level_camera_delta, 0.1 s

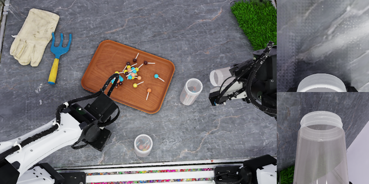R 296 681 312, -4 78 63, -48 -57 67, 54. L -136 849 155, 1 100 1, 88 0 -47, 55. Camera 864, 1 94 35, 100 -1 0

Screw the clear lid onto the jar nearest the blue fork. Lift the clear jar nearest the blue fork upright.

R458470508509494534459 L500500500500500500459
